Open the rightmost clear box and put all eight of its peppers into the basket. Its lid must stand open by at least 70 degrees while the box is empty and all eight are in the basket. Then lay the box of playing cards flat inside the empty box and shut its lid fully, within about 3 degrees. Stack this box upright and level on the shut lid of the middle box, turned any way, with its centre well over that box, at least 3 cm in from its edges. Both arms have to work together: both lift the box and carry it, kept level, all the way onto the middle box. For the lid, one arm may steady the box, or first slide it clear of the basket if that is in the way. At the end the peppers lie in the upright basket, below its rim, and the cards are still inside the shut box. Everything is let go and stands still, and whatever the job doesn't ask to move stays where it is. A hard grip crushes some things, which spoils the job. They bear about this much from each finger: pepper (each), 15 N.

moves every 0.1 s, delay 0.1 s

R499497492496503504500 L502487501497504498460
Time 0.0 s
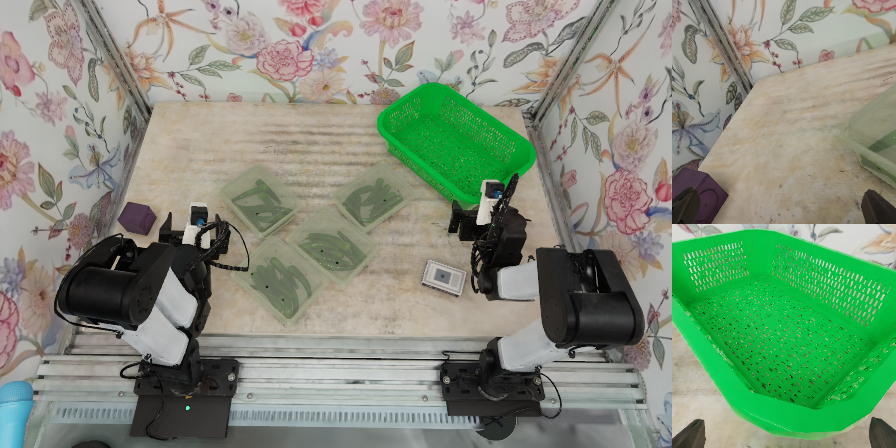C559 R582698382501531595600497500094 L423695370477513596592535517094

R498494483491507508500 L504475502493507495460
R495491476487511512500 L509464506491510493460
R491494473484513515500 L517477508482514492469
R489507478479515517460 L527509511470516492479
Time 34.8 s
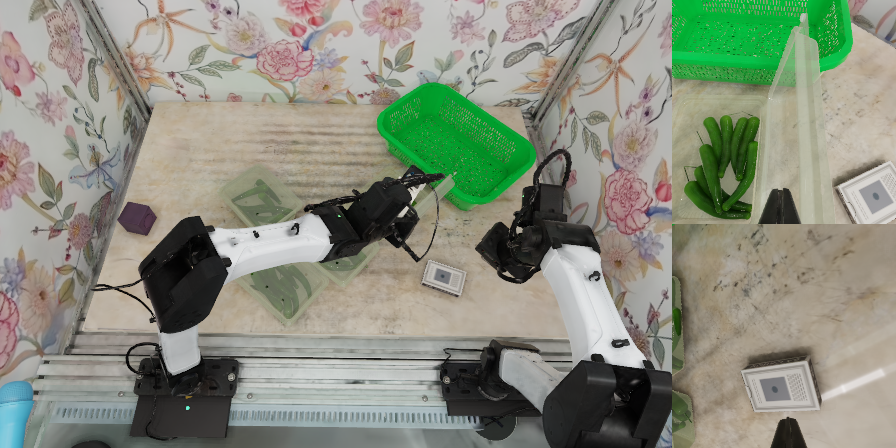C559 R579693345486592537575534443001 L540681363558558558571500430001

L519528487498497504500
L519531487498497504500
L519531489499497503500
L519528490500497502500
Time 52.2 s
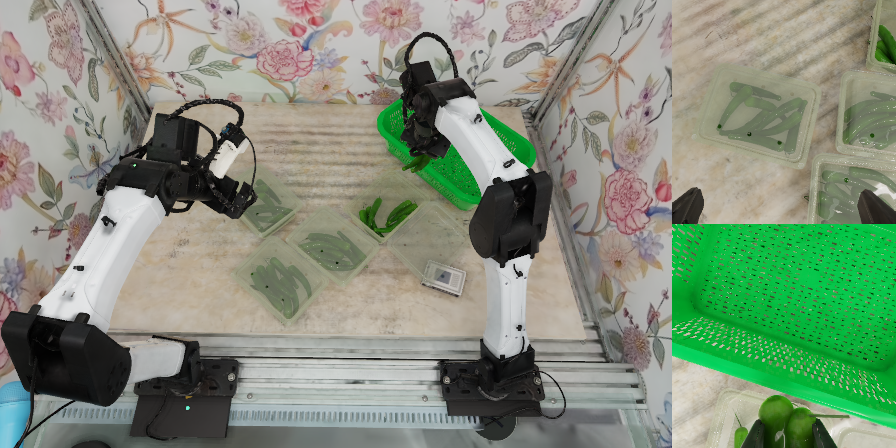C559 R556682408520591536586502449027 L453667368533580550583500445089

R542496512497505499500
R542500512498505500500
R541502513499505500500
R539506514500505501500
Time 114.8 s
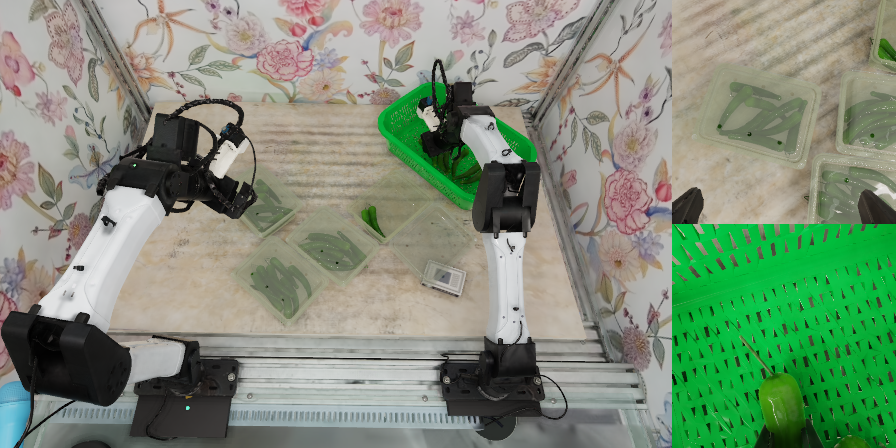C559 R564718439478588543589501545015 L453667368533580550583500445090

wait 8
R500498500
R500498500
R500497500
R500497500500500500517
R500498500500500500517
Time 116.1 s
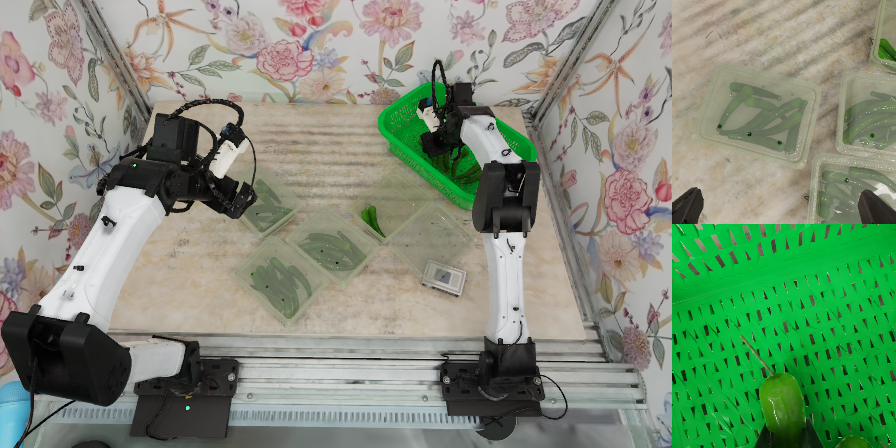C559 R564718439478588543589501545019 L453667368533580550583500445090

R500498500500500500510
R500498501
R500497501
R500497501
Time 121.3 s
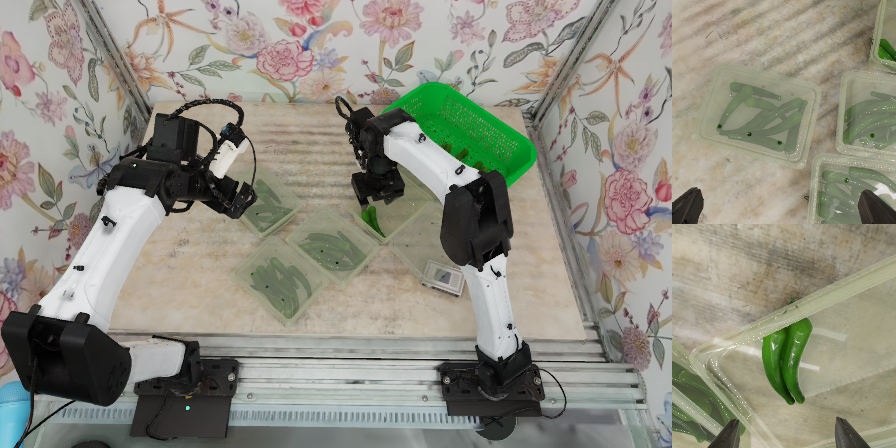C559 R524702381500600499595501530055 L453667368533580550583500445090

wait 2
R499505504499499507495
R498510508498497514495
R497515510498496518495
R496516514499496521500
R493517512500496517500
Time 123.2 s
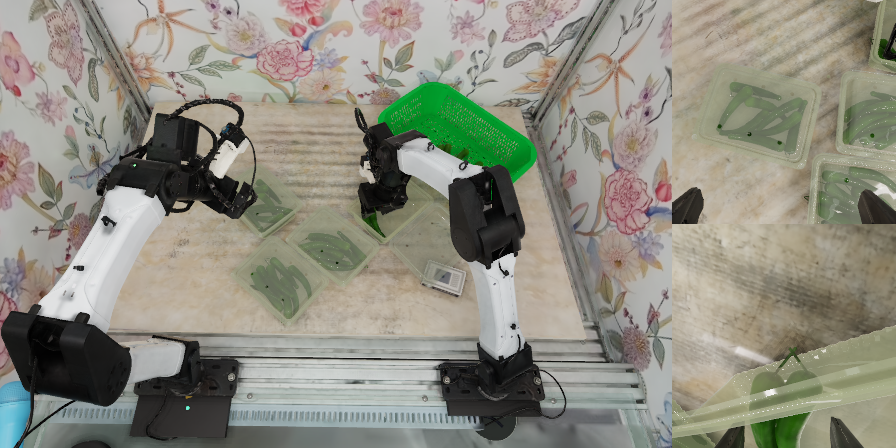C559 R524716384481598500593518532049 L453667368533580550583500445090

R502519500501501490500
R505519501502503485495
R507520502503504482495
R508519504502504486495
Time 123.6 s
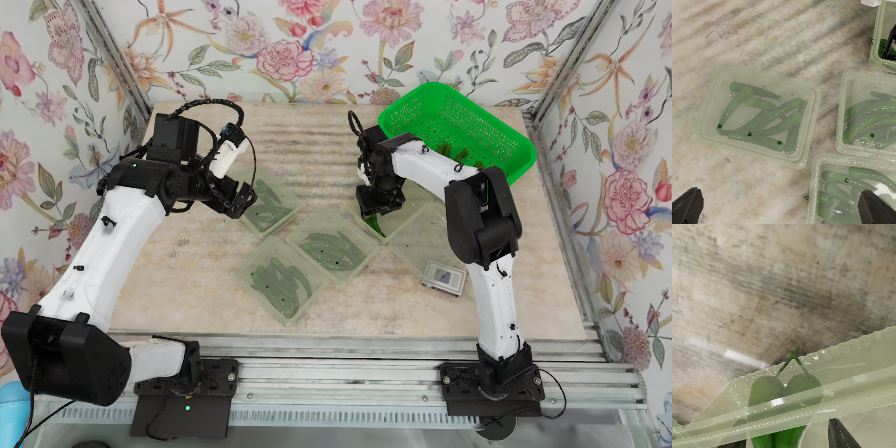C559 R524717384490599504594509532045 L453667368533580550583500445090

R507517505501503490495
R507515503499502494495
R505515502498502496495
R503515501497501497495
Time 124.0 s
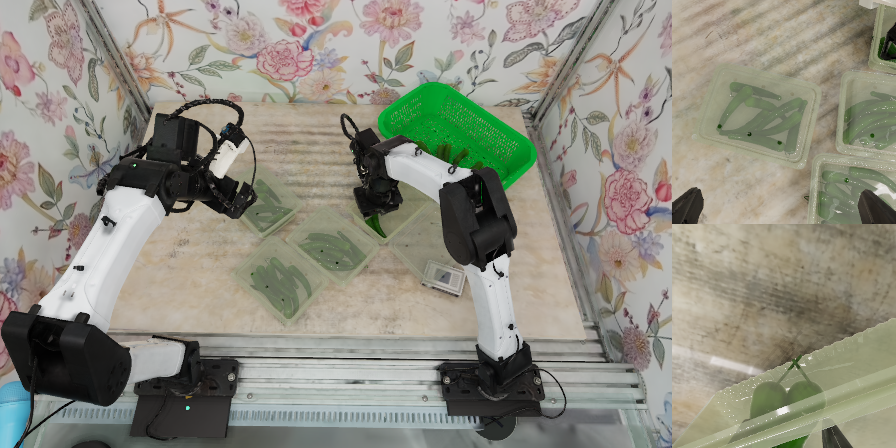C559 R525718385496600507595502530039 L453667368533580550583500445090

R503515501497501497495
R503514500497500498495
R503509498497500498495
R502505499498500499495
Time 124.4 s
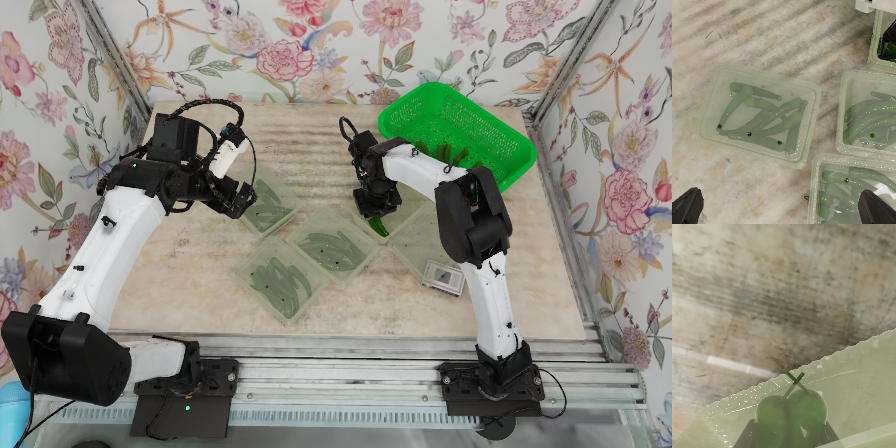C559 R525721385498600505596501529033 L453667368533580550583500445090

R501504499
R501504499
R500503499
R500503499
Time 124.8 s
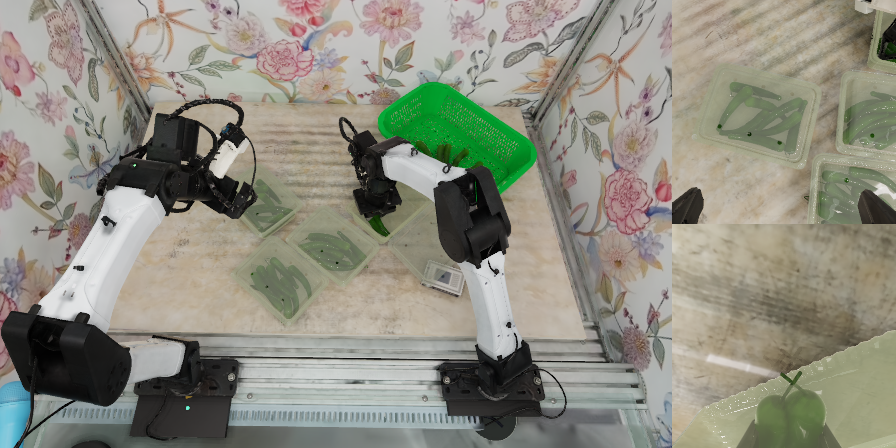C559 R525721385498600505596500529030 L453667368533580550583500445090

R500503499
R501503499
R501503499
R500503499
R500503499
R500503499
R500503499500500500495
R500503499500500500495
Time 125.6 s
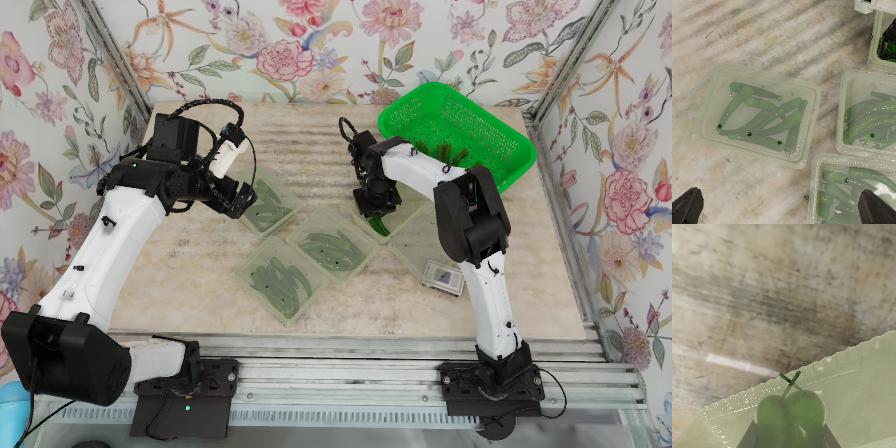C559 R525721385498600504596500529030 L453667368533580550583500445090

R500503499500500500495
R501503499500500500508
R501503499
R501503498
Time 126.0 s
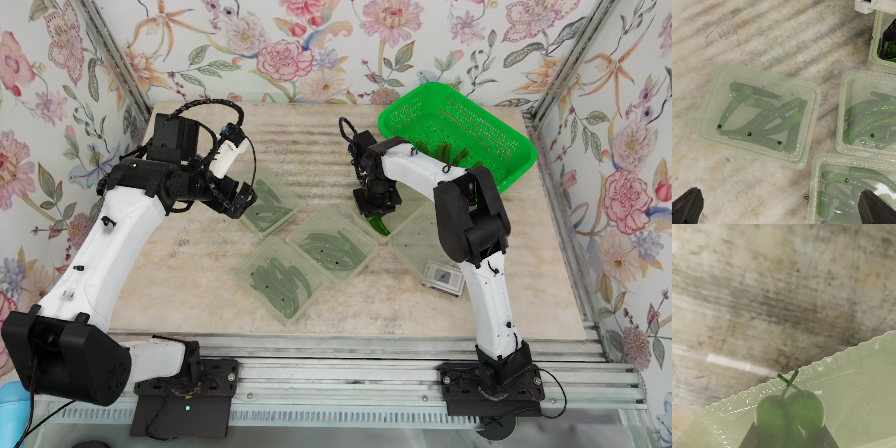C559 R525721385498600504596500529029 L453667368533580550583500445090

R501503497
R501503497
R501503497
R502503497
R502503498
R502503497
R501503497
R501503497
R503494498
R504485498
R504476499
R505468500
R504469501
R503473503
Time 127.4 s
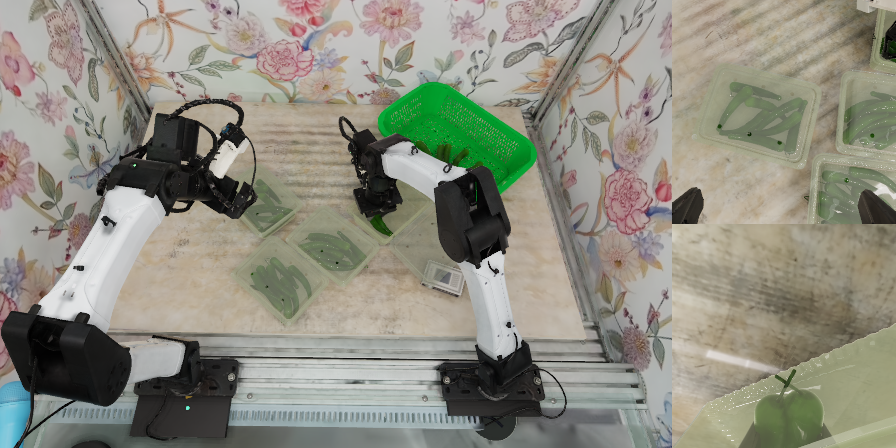C559 R526718385499600502596500529029 L453667368533580550583500445090

R502477503
R501479503503500502500
R500479505503500502500
R500479505504500502500
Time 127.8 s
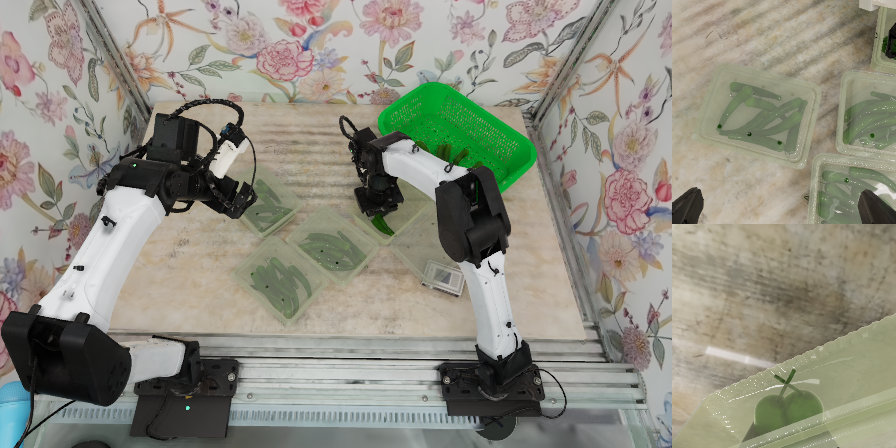C559 R526718384500600501596500529029 L453667368533580550583500445090

R500479505504500502500
R500482504503499502500
R499484503503499502500
R499490503
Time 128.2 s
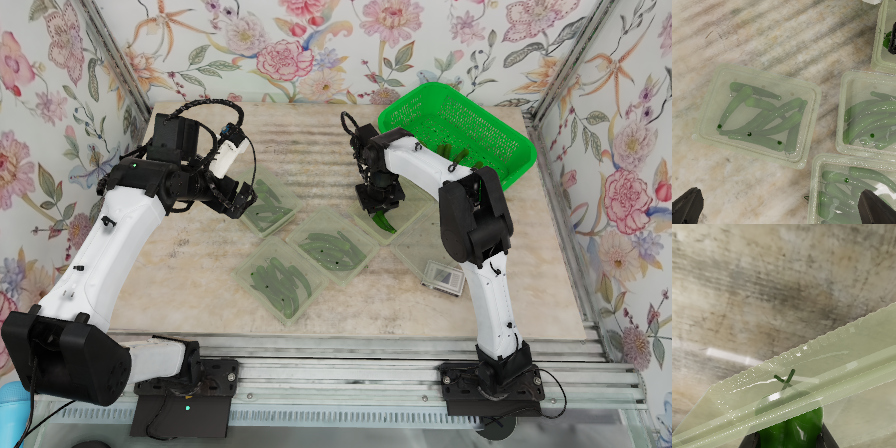C559 R527714385499600503596500529029 L453667368533580550583500445090

R499496501
hold
R499503500
R499503500
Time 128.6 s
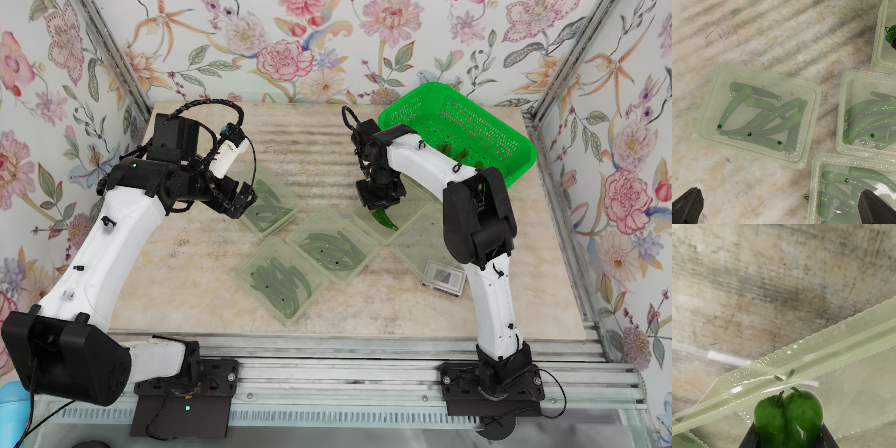C559 R527712385498600504596500530029 L453667368533580550583500445090

R499503500
R499503500
R499502500
R499502500
R500502500
R500502500
R500502500
R500502500
R500502500
R500502500
R500502500
R502490501501502500500
R503478503501503500500
R508466507502505500500
R513457510503506500500
R521458511503507500500
R527460510502507499500
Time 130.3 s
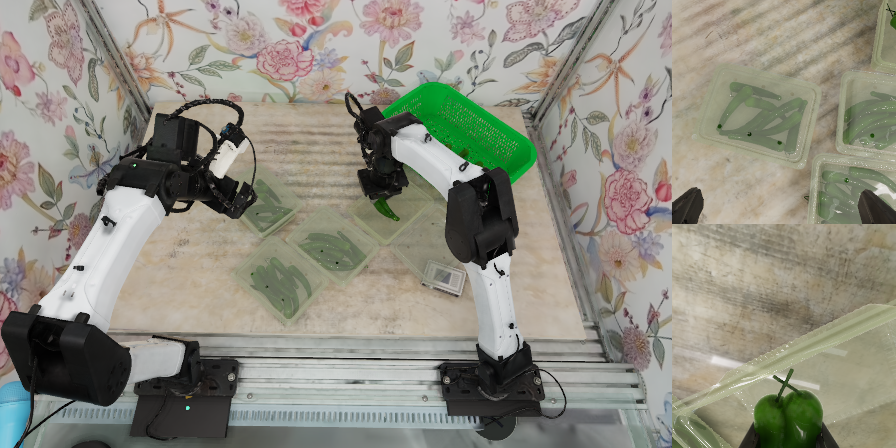C559 R528705389497600507596501527029 L453667368533580550583500445090

R530462512502507499500
R531463515503506499500
R533468516503505499500
R534476516502504498500
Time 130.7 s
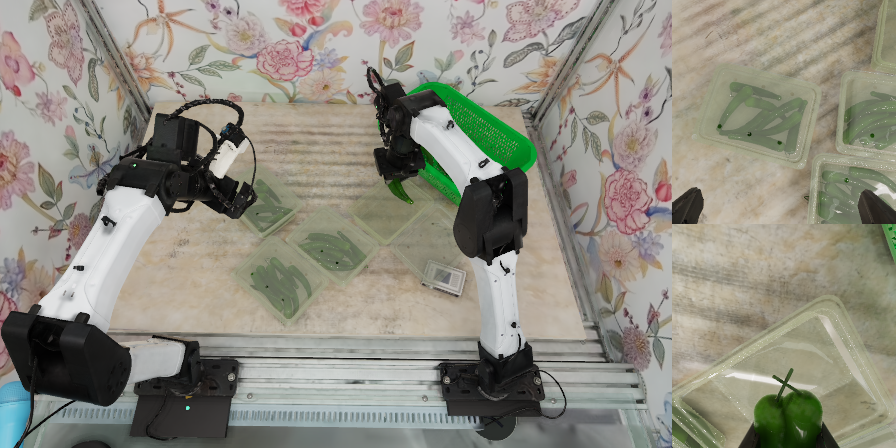C559 R536694395497599512598501519029 L453667368533580550583500445090

R535484517501504498500
R534491518501504498500
R534499519502504499500
R534504520503504499500
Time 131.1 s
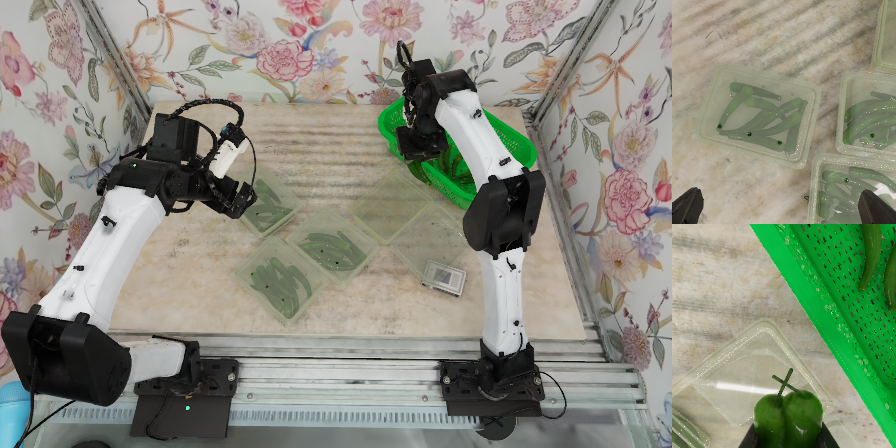C559 R549685403497598518599501513029 L453667368533580550583500445090

R534505523503503499500
R533506527504503499500
R532510529504503499500
R531514528503503499500
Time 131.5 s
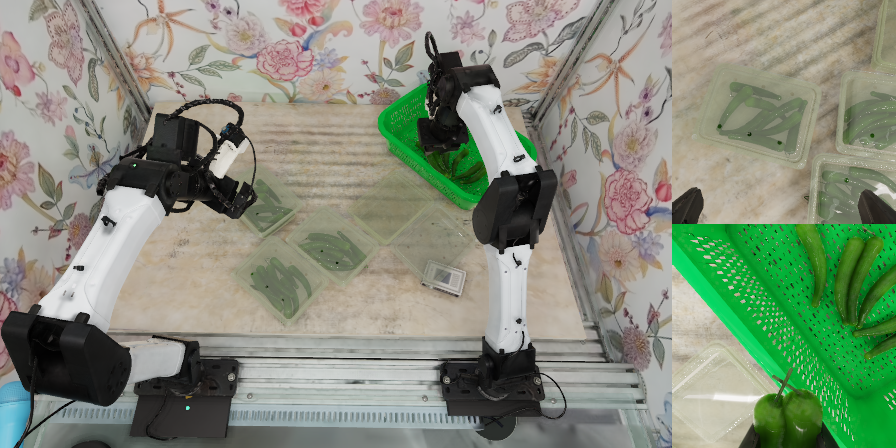C559 R560685410498597522600500507029 L452667368533580550583500445090

R530519528503504500500
R529521528503504500500
R526527526503504500500
R524530525504503500500
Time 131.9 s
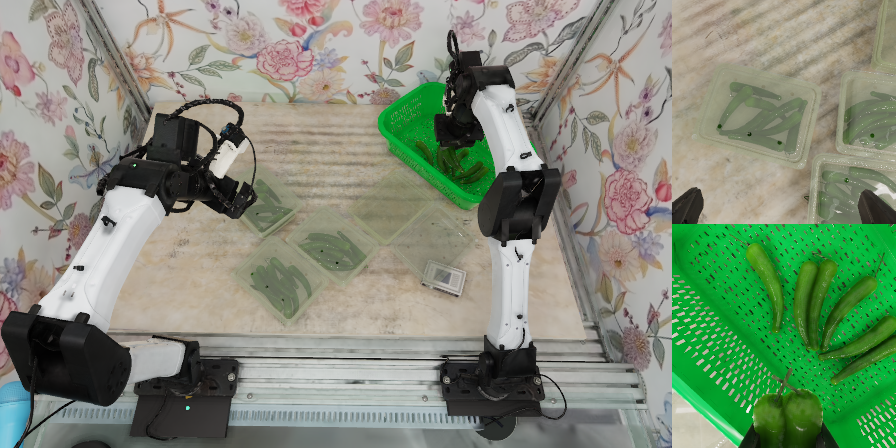C559 R570690416500597524600500502029 L452667368533580550583500445090

R519536522502503500500
R515542519499504500500
R510542516499504500500
R506539511500503500500
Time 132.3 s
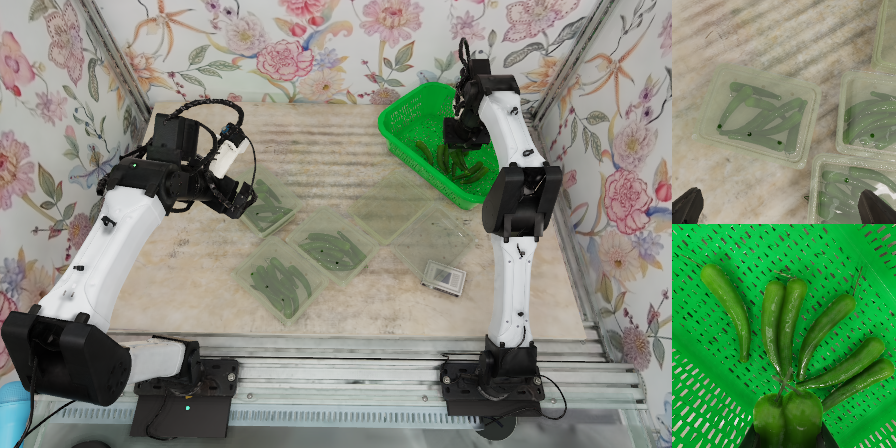C559 R577699421501597525600499498029 L452667368533580550583500445090

R504532508502503500500
R503528508504504501500
R503514510505504501500
R502501511506504501500
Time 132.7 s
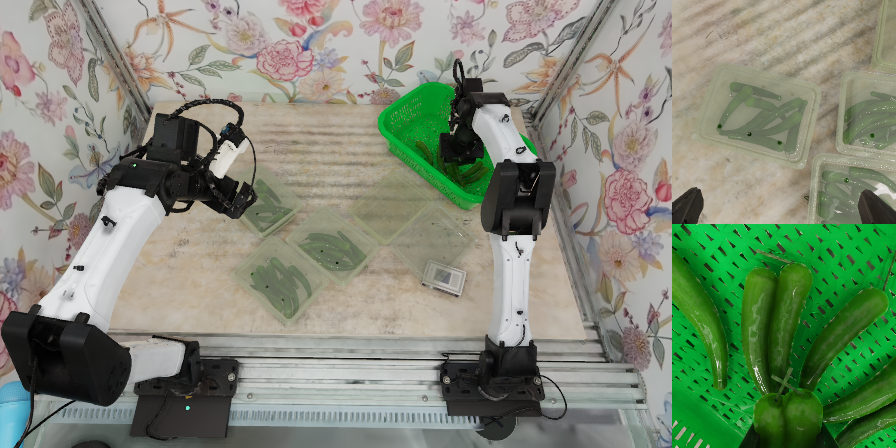C559 R577712421502598520600499497029 L452667368533580550583500445090

R502492511506503501500
R501492508505502500500
R501493506504502500517
R501493505503502500517
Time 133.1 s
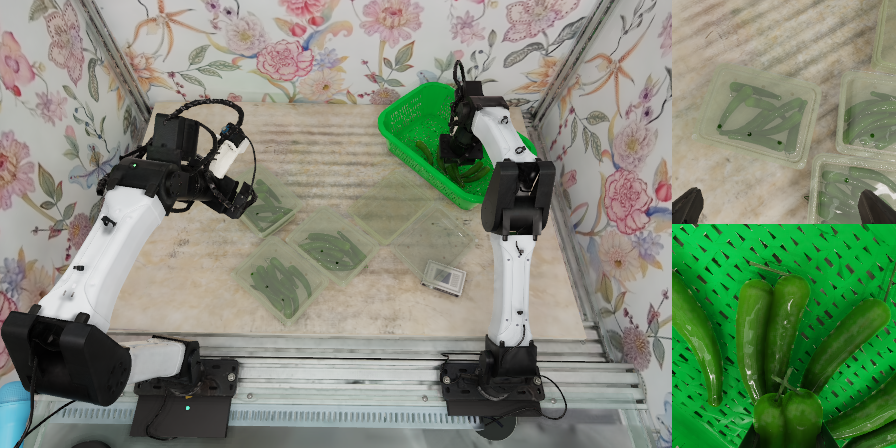C559 R578713423502597523600499496032 L452667368533580550583500445090

R501494503502502501510
R500494501
R500494501
R500494501
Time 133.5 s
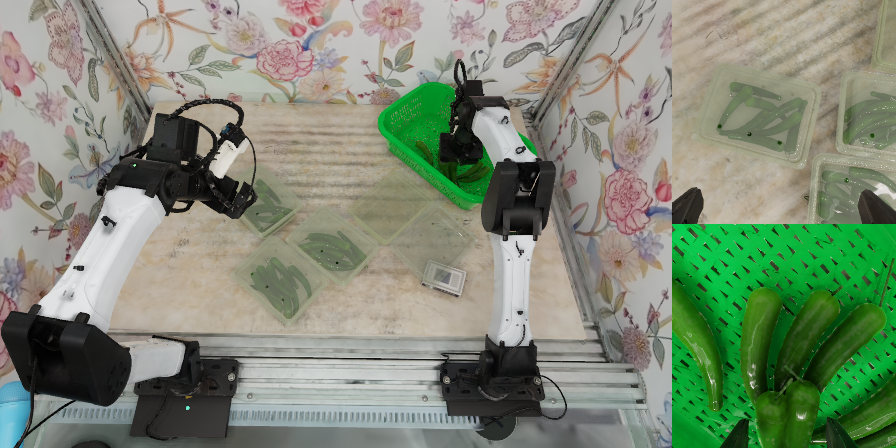C559 R578713423502597524600500495045 L452667368533580550583500445090

R500488502503500500500
R500482503504500500500
R500473503506500500500
R500468503507500500500
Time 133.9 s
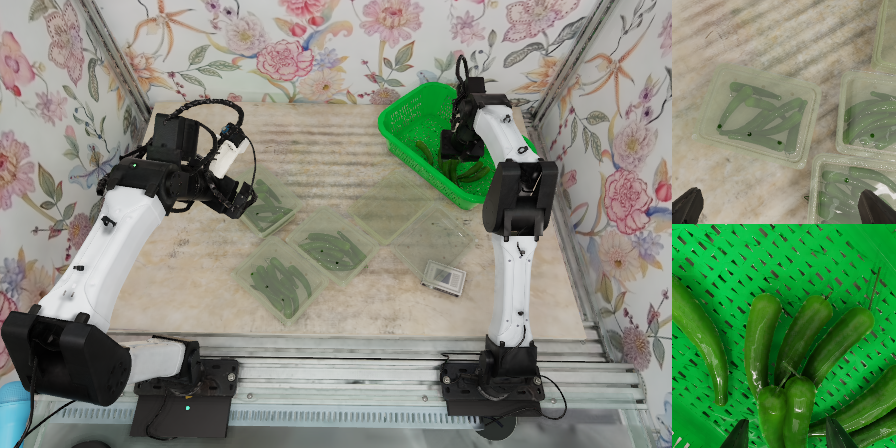C559 R578708424502596528600500494045 L452667368533580550583500445090

R495467498505496500500
R489469492503492500500
R483472485500487500500
R478474480498484500500
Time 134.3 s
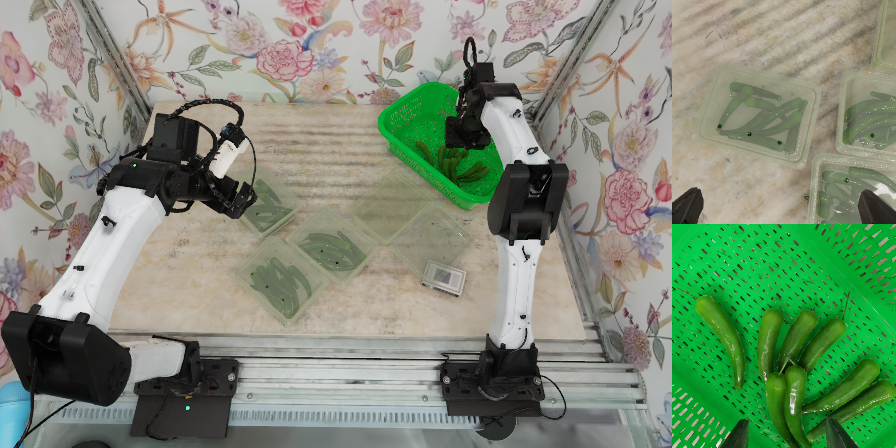C559 R578697425501594535600500495045 L452667368533580550583500445090

R472476475497482500531
R467479472496481500531
R464483470496480500516
R463487469496480500500
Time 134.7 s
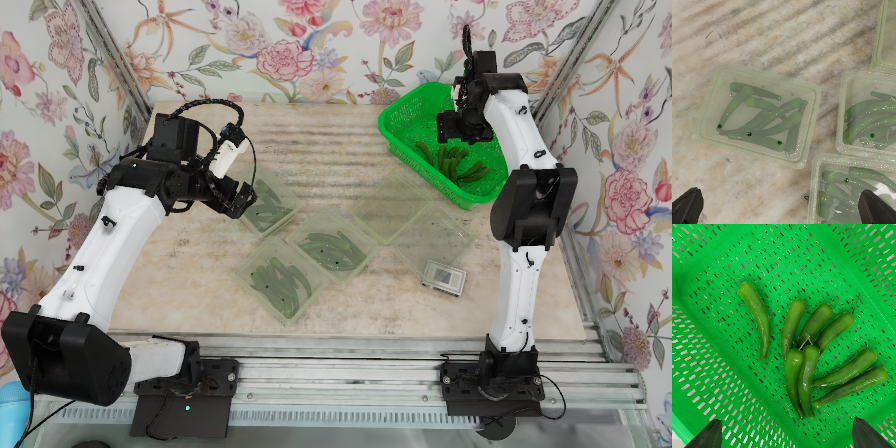C559 R571685419496593537599500511075 L452667368533580550583500445090

R463494467496480500500
R462498467496480500500
R462504468497481500500
R461507470498481500500
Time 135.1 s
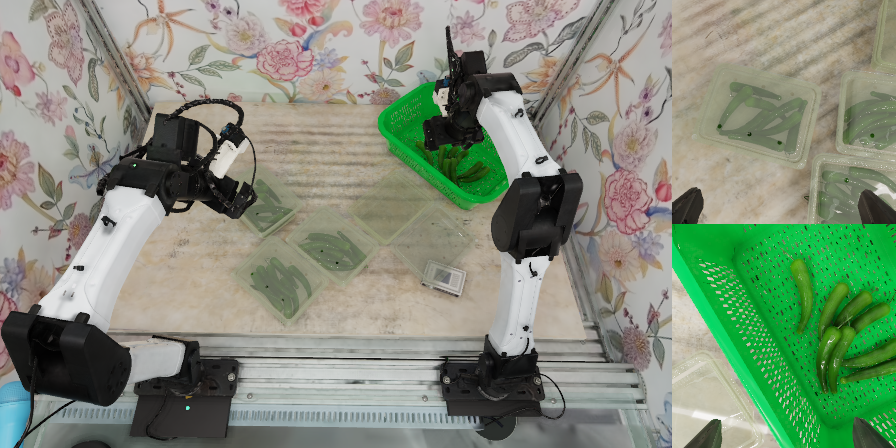C559 R562682410491594534597500525075 L452667368533580550583500445090

R462513472499481500500
R462516475501481501500
R463520478501481501500
R464522480502481501500
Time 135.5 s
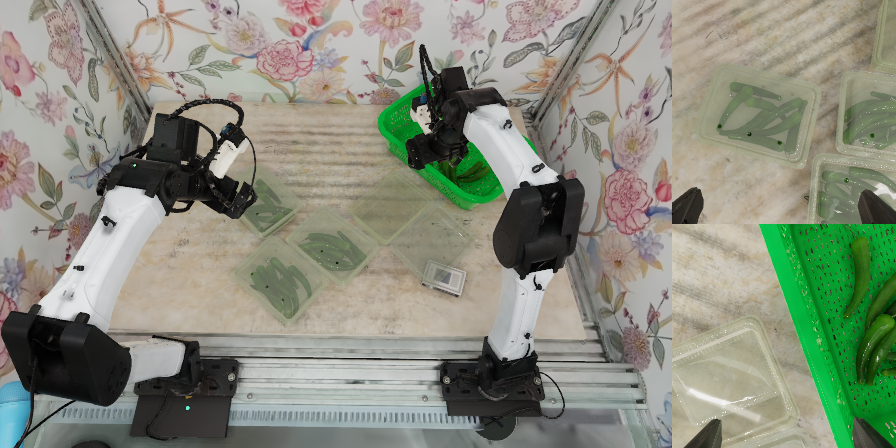C559 R550686399486594530591500542075 L452667368533580550583500445090

R466523483502482501500
R470524485502483502500
R476518490502486502500
R479516493502488502500
